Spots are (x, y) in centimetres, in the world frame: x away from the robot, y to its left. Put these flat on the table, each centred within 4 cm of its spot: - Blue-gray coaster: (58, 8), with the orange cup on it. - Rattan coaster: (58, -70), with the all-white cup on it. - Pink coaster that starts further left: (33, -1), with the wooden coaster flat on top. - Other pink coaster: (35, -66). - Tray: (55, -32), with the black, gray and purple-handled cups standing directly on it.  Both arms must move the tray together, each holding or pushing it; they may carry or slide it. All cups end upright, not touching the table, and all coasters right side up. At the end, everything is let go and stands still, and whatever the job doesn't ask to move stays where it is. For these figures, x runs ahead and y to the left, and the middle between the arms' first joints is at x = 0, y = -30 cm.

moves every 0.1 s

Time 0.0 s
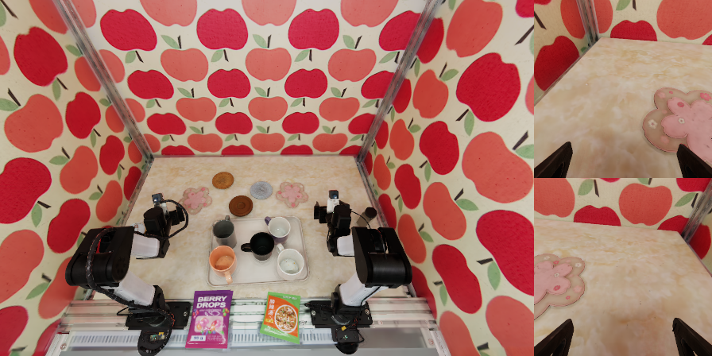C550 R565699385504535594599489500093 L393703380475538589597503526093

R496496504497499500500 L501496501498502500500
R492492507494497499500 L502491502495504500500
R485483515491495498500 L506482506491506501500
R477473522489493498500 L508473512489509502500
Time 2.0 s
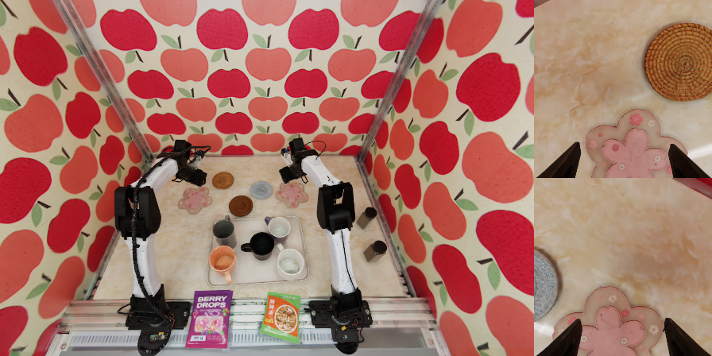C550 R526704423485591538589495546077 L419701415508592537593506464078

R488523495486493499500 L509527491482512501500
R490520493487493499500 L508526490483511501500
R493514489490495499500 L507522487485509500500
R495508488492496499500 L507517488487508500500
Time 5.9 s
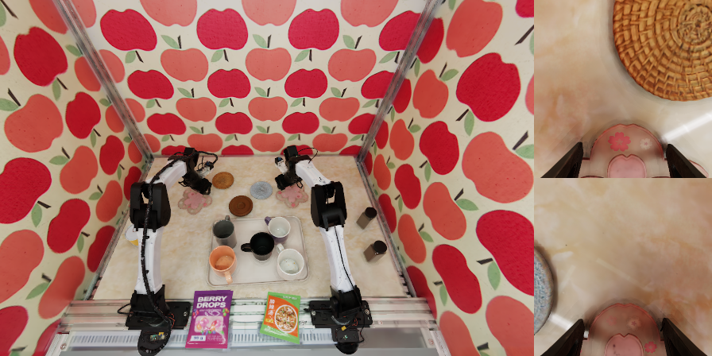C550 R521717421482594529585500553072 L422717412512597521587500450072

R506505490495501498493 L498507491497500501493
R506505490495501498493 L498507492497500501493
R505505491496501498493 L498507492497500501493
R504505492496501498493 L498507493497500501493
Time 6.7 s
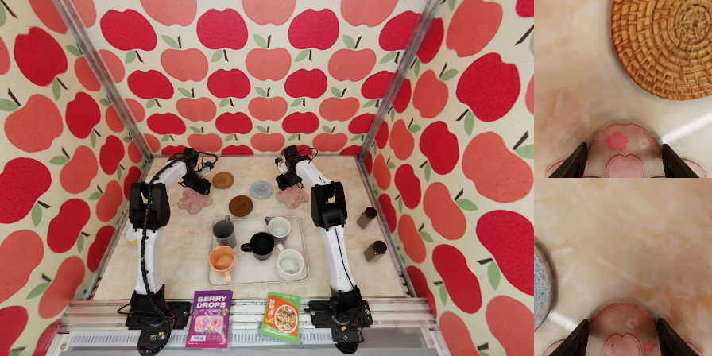C550 R522717420482594529585500553064 L422717412513597521586500450065

R500499498497500499500 L500501496496500501500
R499496500 L501498498496500501500
R497493505 L501495500497500501500
R495489512503500501500 L500492500
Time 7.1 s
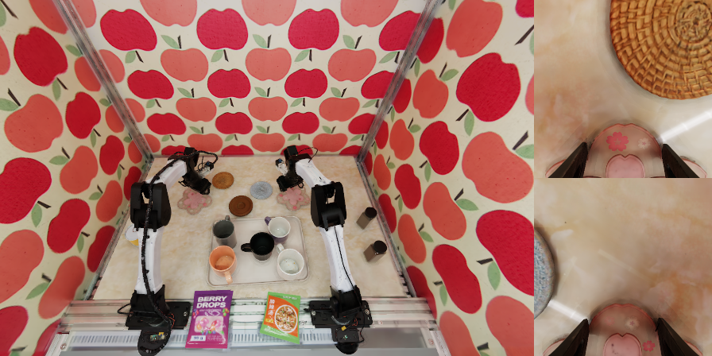C550 R523717417485596522585502553064 L422717412513597519586499450065

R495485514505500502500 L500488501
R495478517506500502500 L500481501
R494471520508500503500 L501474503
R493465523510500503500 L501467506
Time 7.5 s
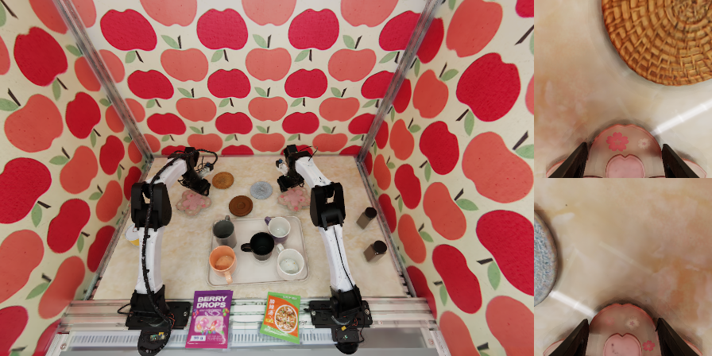C550 R524714414487598516585503553064 L422715409512598513586496450065

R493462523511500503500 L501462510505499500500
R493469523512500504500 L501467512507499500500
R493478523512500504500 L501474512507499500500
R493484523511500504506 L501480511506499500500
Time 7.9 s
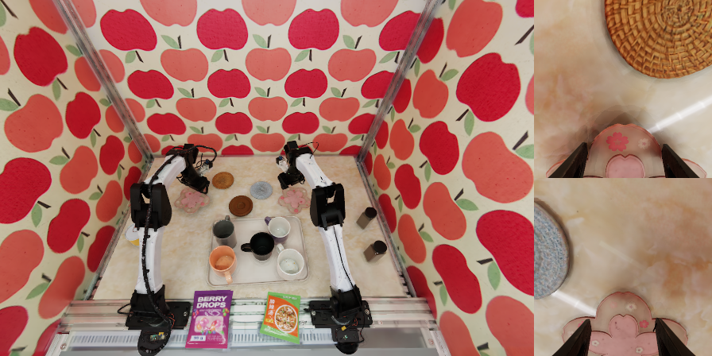C550 R524710414487598516585503553059 L421711408511599512586496450065

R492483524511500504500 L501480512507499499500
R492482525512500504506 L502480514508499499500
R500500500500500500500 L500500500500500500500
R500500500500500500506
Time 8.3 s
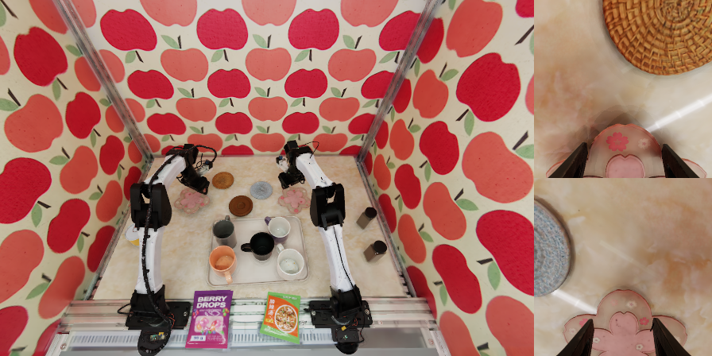C550 R524710413488598514585503553055 L421711408511599511586496450065

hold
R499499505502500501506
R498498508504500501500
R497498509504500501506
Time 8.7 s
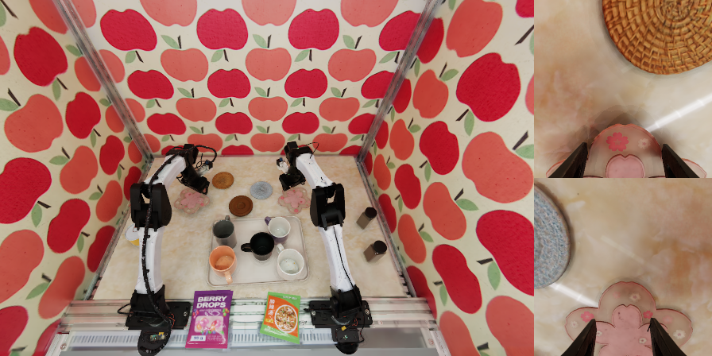C550 R525710411488599511585504553050 L421711408511599510586496450065

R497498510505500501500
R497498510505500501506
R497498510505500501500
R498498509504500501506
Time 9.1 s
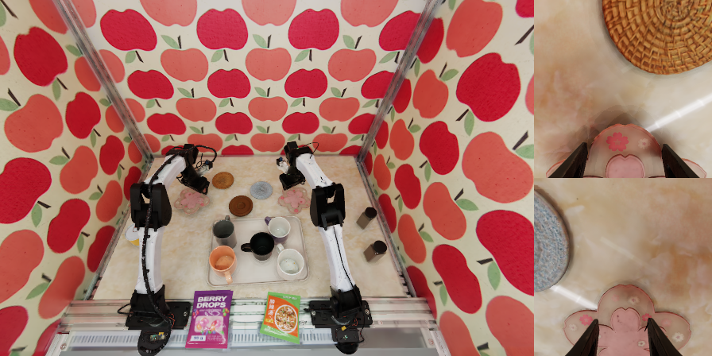C550 R525710412488598513585503553045 L421711408511599510586496450065

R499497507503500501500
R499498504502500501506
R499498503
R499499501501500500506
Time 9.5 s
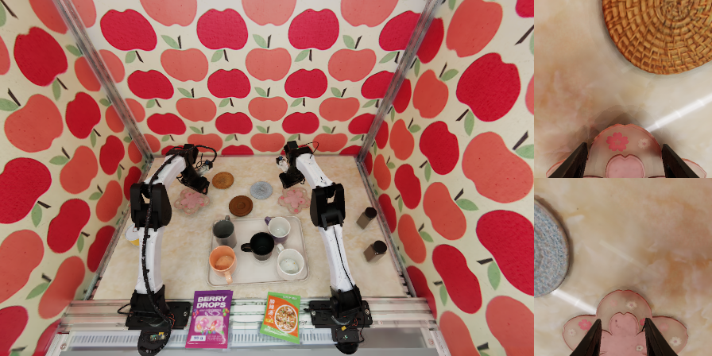C550 R524710414487598515585503553041 L421711408511599510586496450065

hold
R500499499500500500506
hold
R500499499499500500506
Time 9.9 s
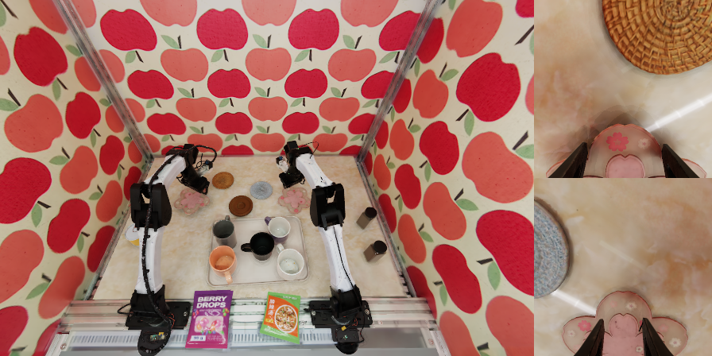C550 R524710414487598515585503553036 L421711408511599510586496450065

hold
R500498499500500500506
hold
R500498500500500500506
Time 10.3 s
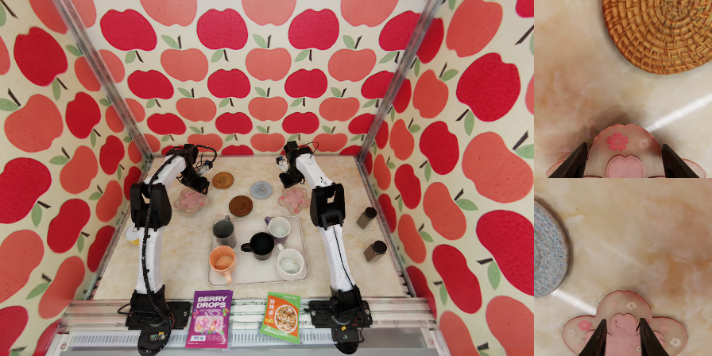C550 R524710414487598515585503553031 L421711408511599510586496450065

hold
R500499500500500500506
hold
R500498501500500500506
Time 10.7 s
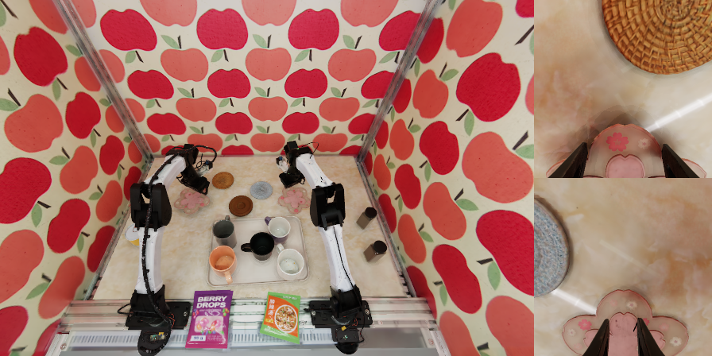C550 R524710414488598515585503553027 L421711408511599510586496450065

hold
R500499501500500500506
R500503499
R500504498499500500506
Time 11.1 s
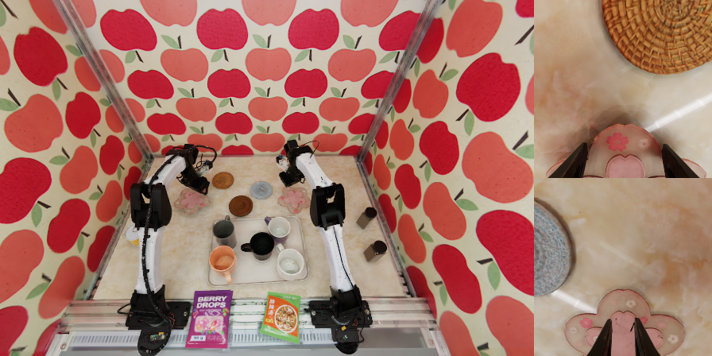C550 R524709414487598516585502553022 L421711408511599510586496450065

R500504499
R500504499499500500506
R500504499
R500504499499500500506
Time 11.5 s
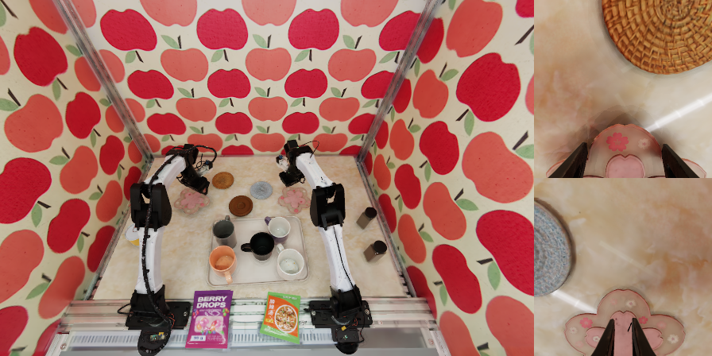C550 R524709414487598516585502553018 L421711408511599510586496450065

R500504499
R500504499499500500506
R500504499
R500504499499500500506
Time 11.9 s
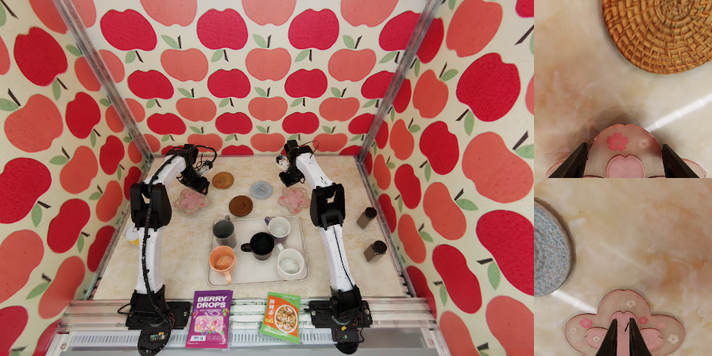C550 R524709414487598516585503553012 L421711408511599510586496450065

R500503499
R500502499500500500506
hold
R500500500500500500506
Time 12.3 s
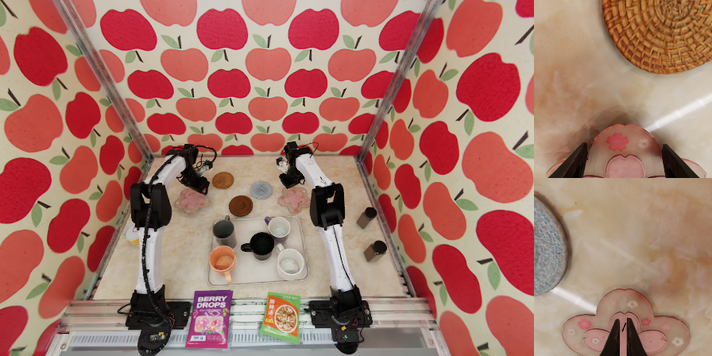C550 R524711413488598514585503553008 L421711408511599510586496450065

R499495503
R499494504502500501506
R499494504
R499494503502500501506
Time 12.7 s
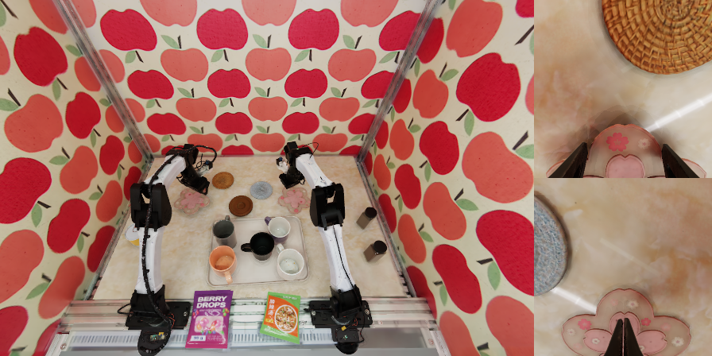C550 R524711413488598514585503553004 L421711408511599510586496450065

R498495503
R499496502502500500506
R499496502
R499497501501500500506
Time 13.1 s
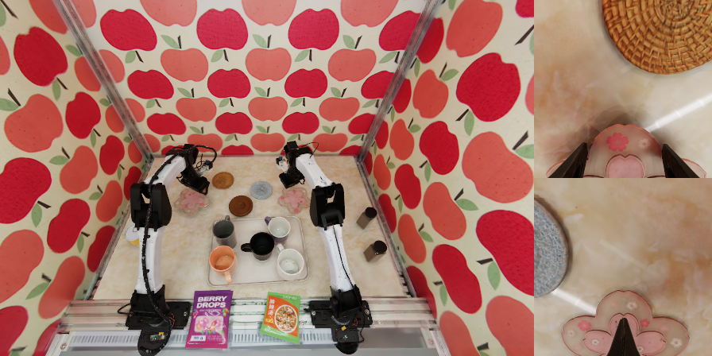C550 R524711414488598515585503553000 L421711408511599510586496450065

R500497500
R501497500
R500497500
R500496500500500500540 L502492496501497500508
R500494500500500500540 L503485492501495500500
R501495499500500500540 L507476480502490500500
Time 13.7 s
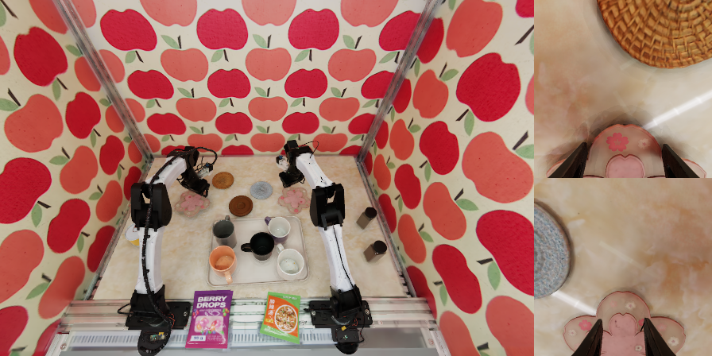C550 R524709415487598516585502553043 L421714405510599507587494452065

R501499497499500500539 L511462474506487500500
R501501496498500500530 L510458482508488500500
R502502496499500499509 L509460484510487500500
R504502496499500498500 L507469481509485500500
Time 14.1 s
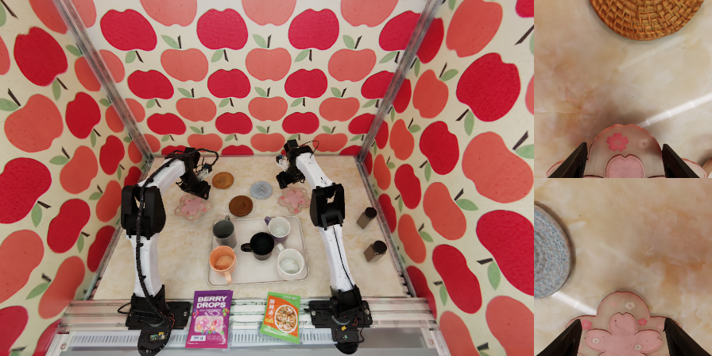C550 R524709415487598517585502553077 L425707397509599510591495459066

R505503496500500497500 L505478469506484500500
R505502496 L499481468507483500500
R504500497 L492483471510482500500
R503495500 L487486475510482500500
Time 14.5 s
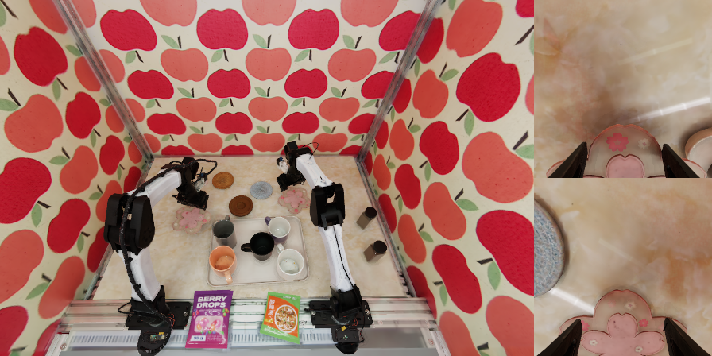C550 R525711413489598515585502553077 L425705382506599510596497472066

R502493501 L478494489510482500500
R503493500 L470500503510482500500
R502494500 L468503511509484500500
R502497500 L469504514508485501500
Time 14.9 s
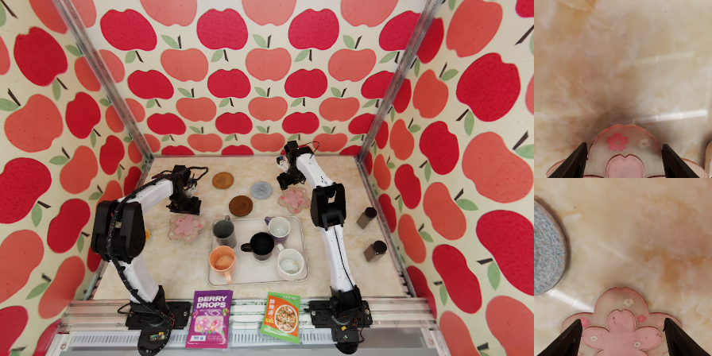C550 R525709414489598517585501553077 L417709376503599514599498489066

L476503516509488501500
R500503499 L483502515508490500500
R500503499 L487506512506493500500
R500502499 L491507510505495500500
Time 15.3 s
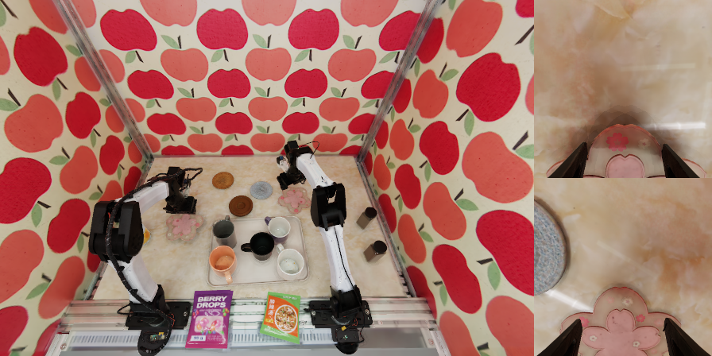C550 R525709414489598517585500552077 L412711378502598518600499496066

L494509508504497500500
L494509506502497500500
L495509506502498500500
L495508506502498500500
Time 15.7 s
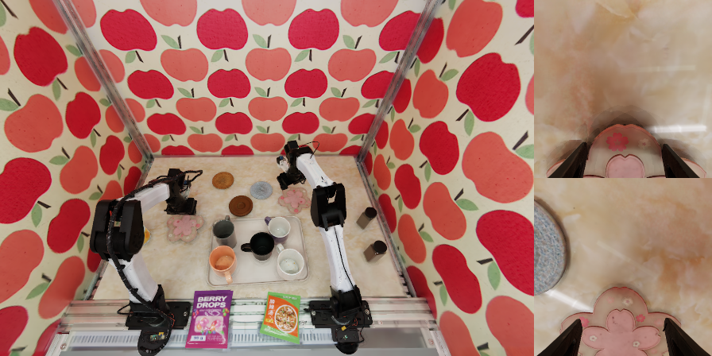C550 R525709414489598517585500552077 L412714379502598519600499497066

L496508505502498500500
L496509505502498500500
L496506505502498500500
L496504505502498500500
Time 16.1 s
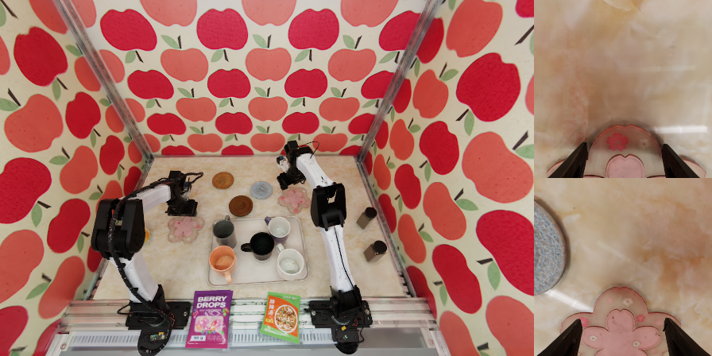C550 R525709414489598517585500552077 L412717379502598519600499497066

L496501505502498500500
L496501505502498500500
L496500505502498500500
L496501505502498500500
L496501504
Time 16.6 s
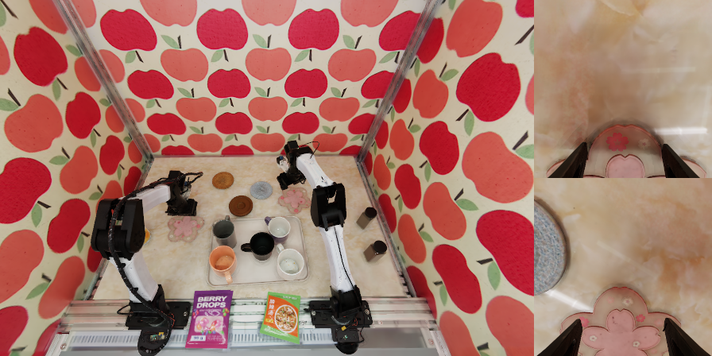C550 R525709414489598517585500552077 L411717379502598520600499497066

L497501502
L498501502
L498501501
hold
hold
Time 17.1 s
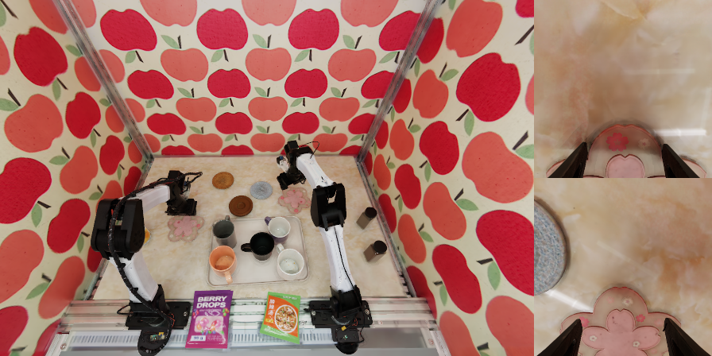C550 R525709414489598517585500552077 L411717380502598521600499499066

R498511500 L499500501500500501514
R496520501 L499500500500500501513
R496526501 L500500499499500501508
R496526501 L501500497
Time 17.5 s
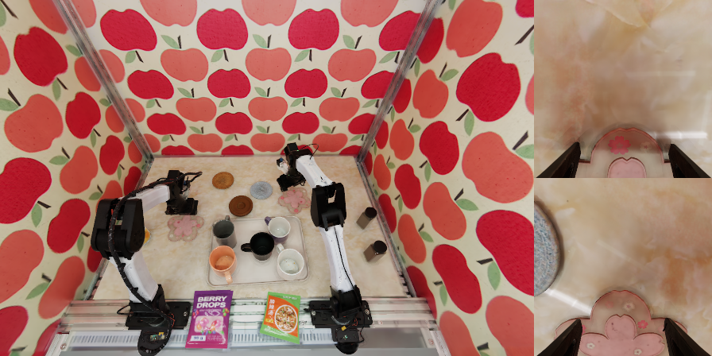C550 R525712413489598516585501552077 L410717381501597522600499499078

R495522503 L501491496
R495520503 L501483497
R496516502 L502472498
R497517499 L503462500500500499500
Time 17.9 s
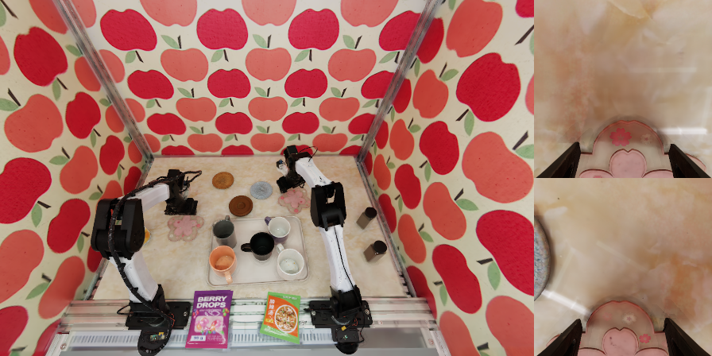C550 R525716414489598517585500553077 L410715380501598519600500499078

R499514495 L509452503501500496500
R501510494 L515444502501500493500
R502510494 L515450501501500493500
R502510492 L527455499501500492495
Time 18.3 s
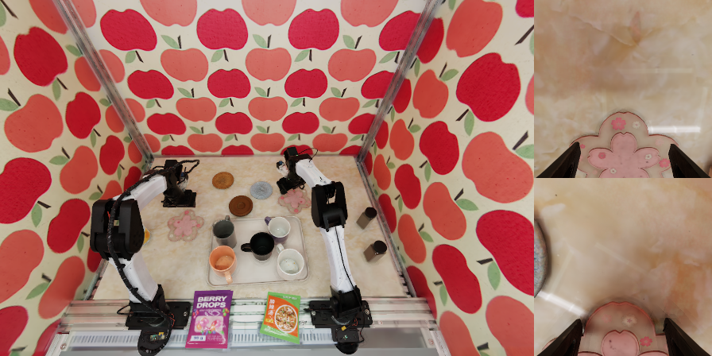C550 R525717414489598519585499553077 L411705383503598520600497500077

R503510491 L538462498499501491495
R503510490497500500500 L545463499499501490493
R503511490496500500500 L552469502499500489493
R502511490496500500500 L553480502498499488493
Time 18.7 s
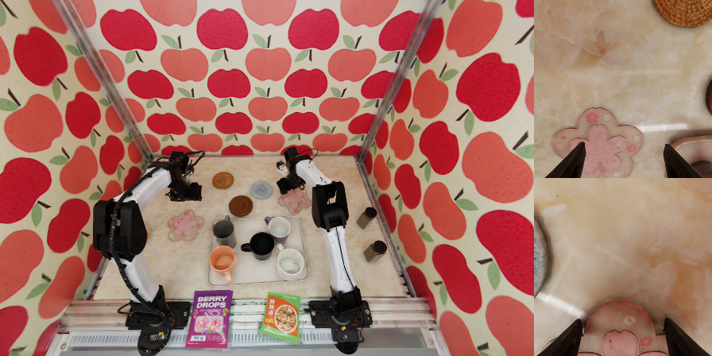C550 R525717414489597520585499553077 L422696385510597521600490499068

R501511490496500500500 L554490501496499488493
R501511490496500500500 L540494498496499491493
R501511490495500500495 L539496500497499491493
R501510490495500500495 L542497502498498490493
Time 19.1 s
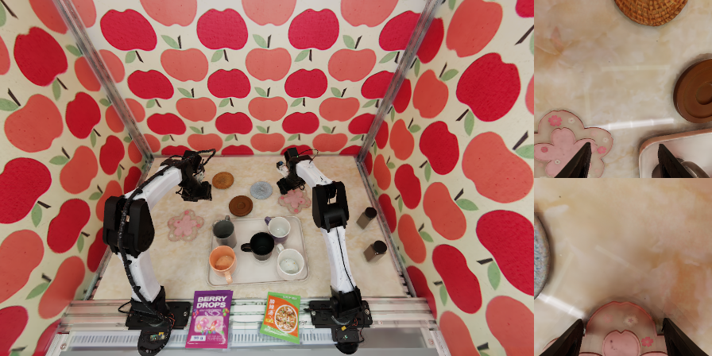C550 R525717413488597521585499553073 L434697385516597517599484500057

R501510492496500500493 L548499506498499489493
R501507494496500499493 L553505507498499488493
R501504496496500499493 L552508509499499488493
R500503497496500499493 L541504508501499490493
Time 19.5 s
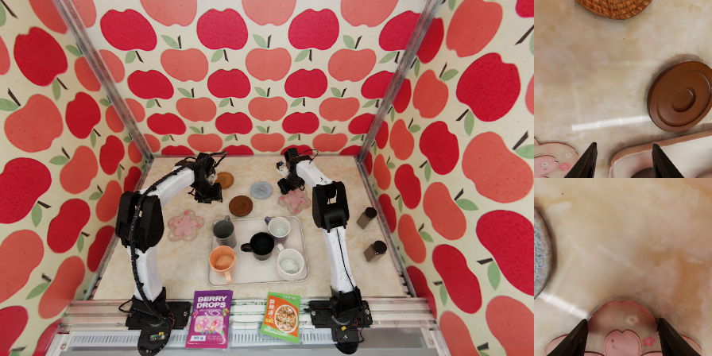C550 R525717413488597520585500553066 L445702386522597513597478501048

R499500499497500499493 L535505508501499490493
R498498502498500499495 L532506508502499490493
R499498503499500499495 L526504507502499491493
R499494504499501500506 L522507504501500492493
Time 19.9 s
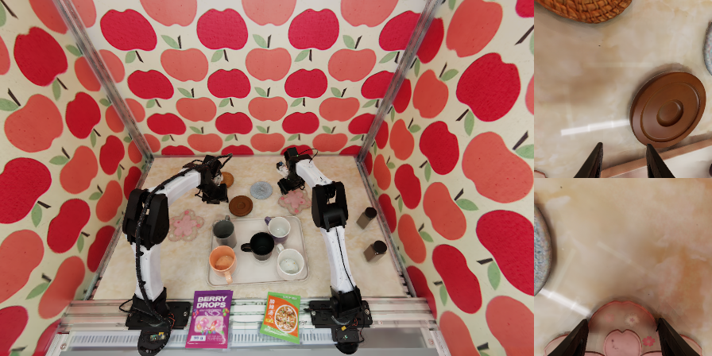C550 R525717412488598517585501553065 L451707388527595513596472503038

R500490505 L519509501500501493493
R499485506 L515506499500501494493
R498481508 L513502498500501495495
R497479510504500501500 L512496498500501496500
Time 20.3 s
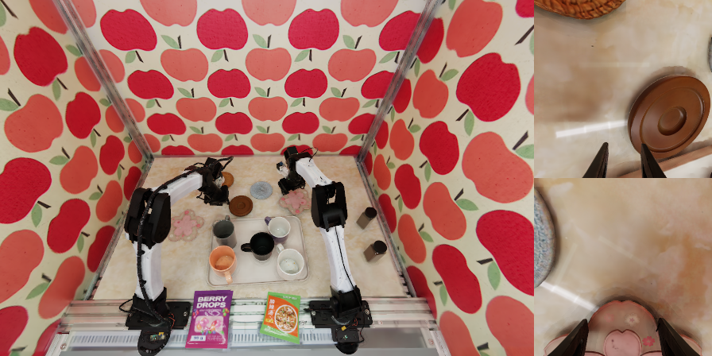C550 R525715410489599513585502553065 L453710389530594513595469503029

R498479511505500501500 L512494498501501496500
R498481510504500501500 L512494498500501496500
R498479511505500501500 L510494498500501497500
R497477512506500501500 L506495498
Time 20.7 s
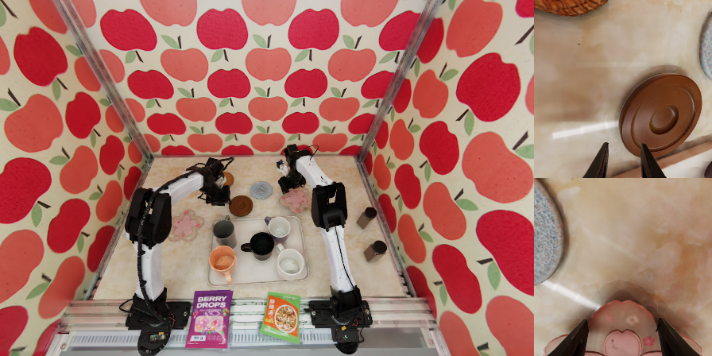C550 R526712410490599512585502553065 L455710389532594513594467503028

R497480511506500501500 L503495500
R498482511505500501500 L501496501
R498482513506501501500 L500496501
R497483515507500502500 L500496501
